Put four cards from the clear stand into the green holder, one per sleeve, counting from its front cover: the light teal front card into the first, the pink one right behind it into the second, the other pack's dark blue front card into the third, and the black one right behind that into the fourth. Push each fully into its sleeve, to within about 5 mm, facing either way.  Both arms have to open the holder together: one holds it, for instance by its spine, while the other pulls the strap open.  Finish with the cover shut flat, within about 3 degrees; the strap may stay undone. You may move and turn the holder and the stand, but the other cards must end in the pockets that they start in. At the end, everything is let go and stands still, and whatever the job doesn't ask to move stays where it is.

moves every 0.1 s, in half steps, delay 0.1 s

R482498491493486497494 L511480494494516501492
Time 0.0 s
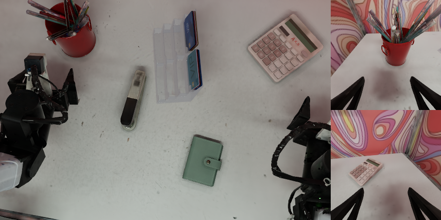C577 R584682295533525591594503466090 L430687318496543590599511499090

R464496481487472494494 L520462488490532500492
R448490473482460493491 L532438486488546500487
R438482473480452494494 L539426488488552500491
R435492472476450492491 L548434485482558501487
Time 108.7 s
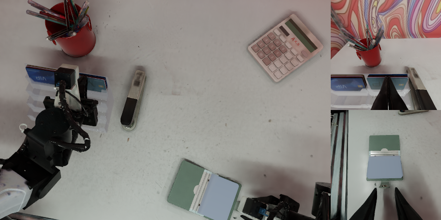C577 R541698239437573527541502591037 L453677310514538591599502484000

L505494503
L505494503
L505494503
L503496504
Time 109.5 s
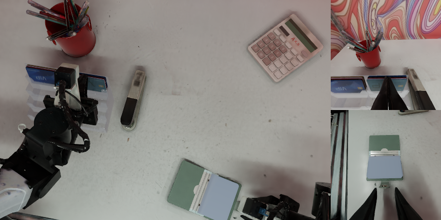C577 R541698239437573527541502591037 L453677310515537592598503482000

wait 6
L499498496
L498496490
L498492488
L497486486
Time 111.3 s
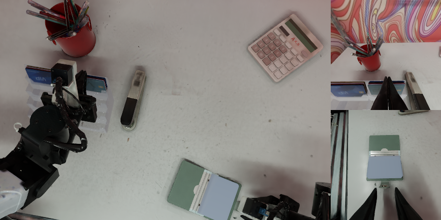C577 R541698239437573527541502591037 L453672311516534593598502482000

L498506500
L500504500
hold
hold
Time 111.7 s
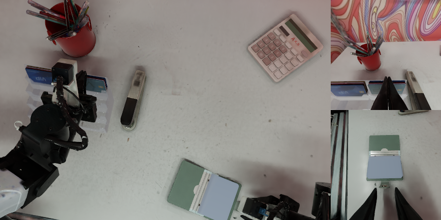C577 R541698239437573527541502591037 L453673311516536592598503482000

hold
hold
hold
hold
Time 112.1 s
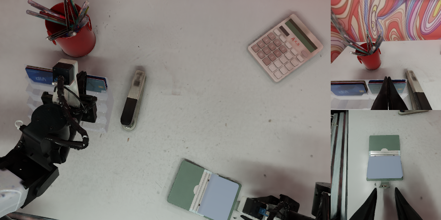C577 R541698239437573527541502591037 L453673311515537592598503482000

L500502500
L500506500
L500510500
L500514500
L500512500
L498512498
L498510498
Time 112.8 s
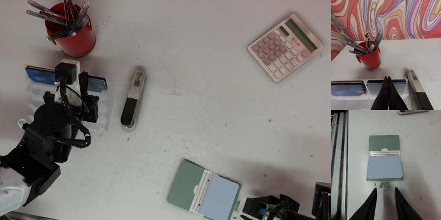C577 R541698239437573527541502591037 L454675311516538591598503482000

L497508496
L497508494
L497506494
L497508493
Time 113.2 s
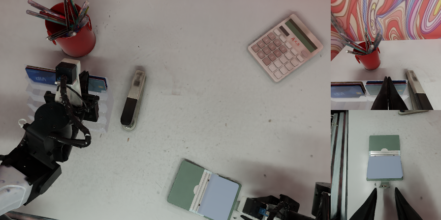C577 R541698239437573527541502591037 L454675312516537591598503482000

L497508493
L497508494
L500504498
L500504498
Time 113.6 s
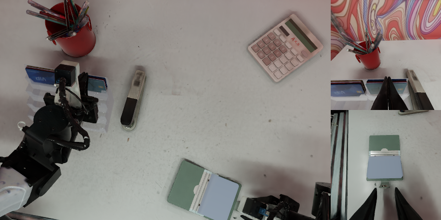C577 R541698239437573527541502591037 L453676311516536592598502482000

L500504498
L500504498
L500504498
L500504498
L500504498
L500504498
L500504498
L500504498
L500504498
hold
L500504498
hold
L498504498
L498504498
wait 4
L499504494
L498502490
L497502486
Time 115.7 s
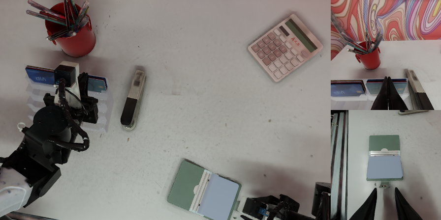C577 R541698239437573527541502591037 L453676311516536592598502482000

L495502485
L495502485
L495502485
L498488490
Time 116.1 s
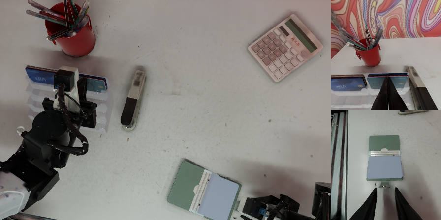C577 R541698239437573527541502591037 L452678308516539591598503481000

L499476494507496495500
L501474494507496495500
L499474494507496495500
L500474498507496495500
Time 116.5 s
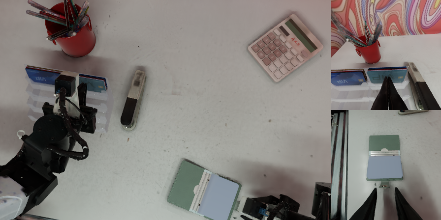C577 R541698239437573527541502591037 L452679306516540590598504480000

L498476502507494495500
L499476504507494495500
L499476506507494493500
L499476506507496493500
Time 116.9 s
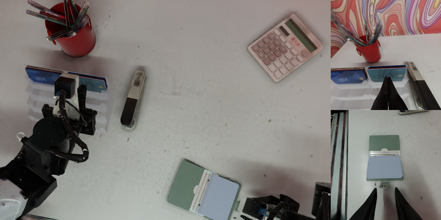C577 R541698239437573527541502591037 L452679305516540590598505481000

L501474506507496493500
L501476506507496495500
L501482506505498495500
L503488506
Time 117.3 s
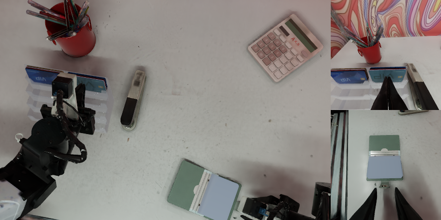C577 R541698239437573527541502591037 L452678305515539591598503482000

L503488506
L503488506
L503488506
L503490506
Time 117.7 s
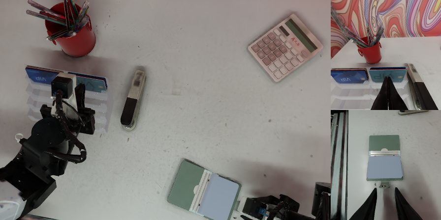C577 R541698239437573527541502591037 L452678305515538591598503482000

L503490506
L503494504
L502496502
hold
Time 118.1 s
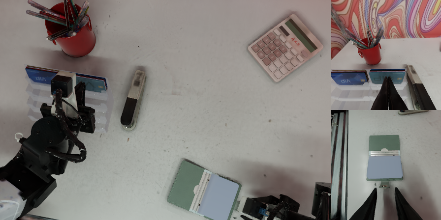C577 R541698239437573527541502591037 L452677306515538591598502483000

hold
L501518496516500497500
L500536490529500494500
L496552491528500497500
L495536497526498499500
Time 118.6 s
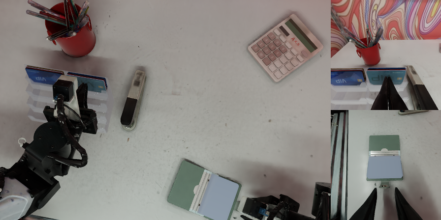C577 R541698239437573527541502591037 L452687304516535592598504482000

L503476524531498492500
L505458536529498490500
L501466526519498494500
L501480516512500498500
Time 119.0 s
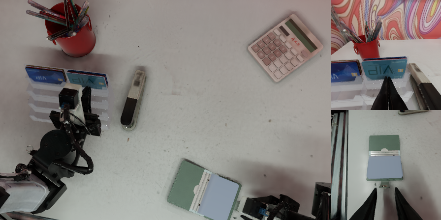C577 R541698239437573527541502591037 L453685307517525595598502482000

L496494489
L490502471
L488482461487500507500
L486458458479500508500
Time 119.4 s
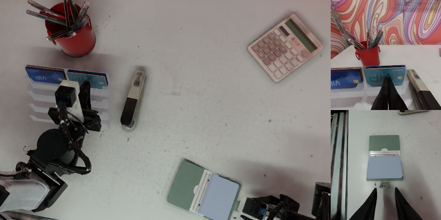C577 R541698239437573527541502591037 L453681308517520596598500483000

L486448460469498510500
L484480460455498519500
L488546468448498526500
L484588472451498530500
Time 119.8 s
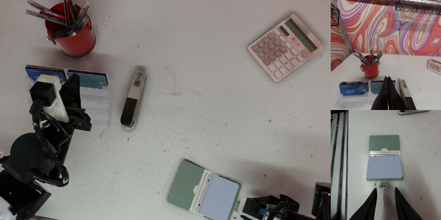C577 R541698239437573527541502591037 L453657304519517597598494482000

L486602478458498526500
L487578484471498520500
L489552488480498514500
L492540491486498511500
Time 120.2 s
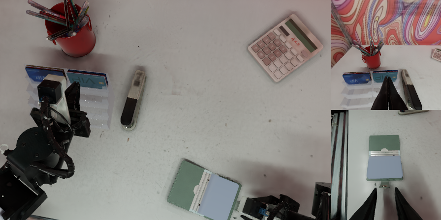C577 R541698239437573527541502591037 L452666302517531593598500482000

L495530493489498508500
L497518496495500505500
L498508498
hold
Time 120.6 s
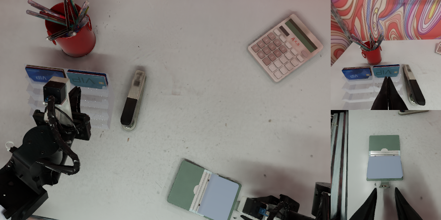C577 R541698239437573527541502591037 L451670301515537592598502482000

hold
L501500504493510507514
L503500507485522515506
L508496511478534523505
L517484513478542523500
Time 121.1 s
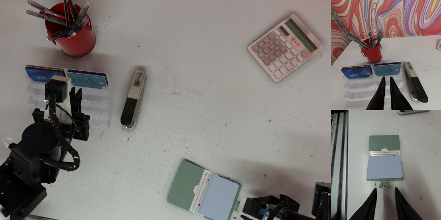C577 R541698239437573527541502591037 L450671302517544588597507478003

L526486509476548525505
L527498503473552528500
L527506501469554528500
L524506499469554528500
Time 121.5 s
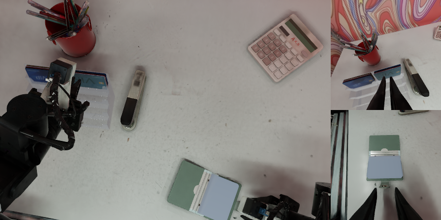C577 R541698239437573527541502591037 L451669305525554580592513463007

L524502497469552528505
L524502495470552526505
L521502494470552526506
L517502493470552526500
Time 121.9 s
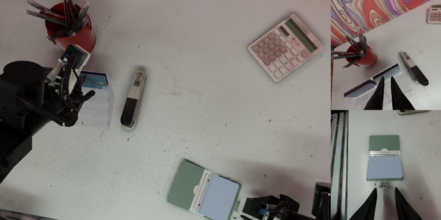C577 R541698239437573527541502591037 L453669308531569565580519442012

L517502493468552526500
L515502491468550525500
L512506488468550525505
L507510482466548525505
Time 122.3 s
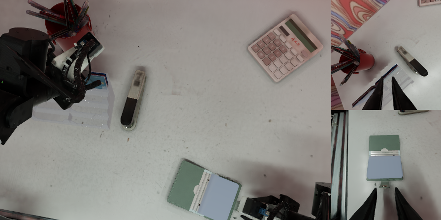C577 R541698239437573527541502591037 L455668311532581548563520425015

L504512481466548525500
L502510481466548523500
L500510480466546523500
L498512478464546523500
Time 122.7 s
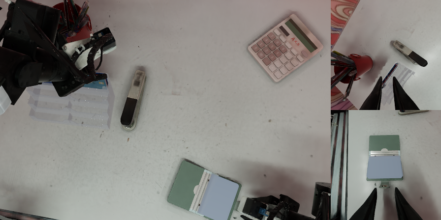C577 R541698239437573527541502591037 L456669313528591531543516411019

L497512476464546523505
L497512474462546524505
L495512473462546526505
L492510471461544528500
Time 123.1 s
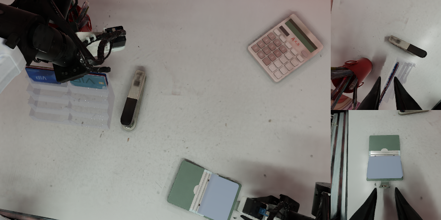C577 R541698239437573527541502591037 L456670316522597513523508403024

L492510467461544530500
L491510465459546530500
L488510461459546530500
L484514460463544530500
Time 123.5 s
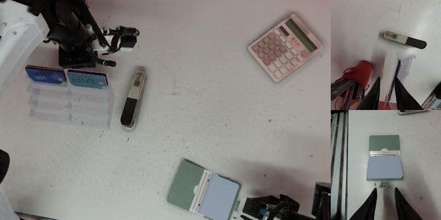C577 R541698239437573527541502591037 L457672319508600497501497400025

L483510454470532522500
L483504452474520515500
L484496460480512510500
L488494470485506505500
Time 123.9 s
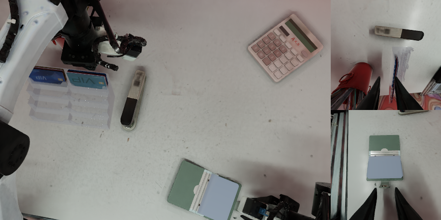C577 R541698239437573527541502591037 L456673317499599490490490401025

L493498473484504503500
L493500473486504503500
L495500476486504503500
L497500482490502502500
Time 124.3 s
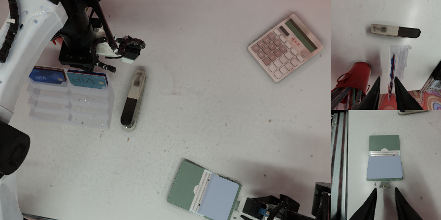C577 R541698239437573527541502591037 L455673315498599487488487402025

L500500488492500500500
L500500492
L501498494
L503498495
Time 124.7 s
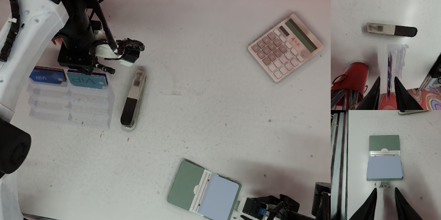C577 R541698239437573527541502591037 L455673314497599485488484402026

L501498496
hold
hold
hold
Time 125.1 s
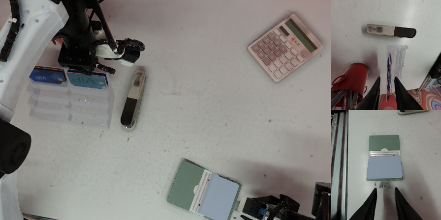C577 R541698239437573527541502591037 L455673314498599484488484402026

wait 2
L498508492500500502500
L498516488
L497524486501500504500
L502520498508500500500
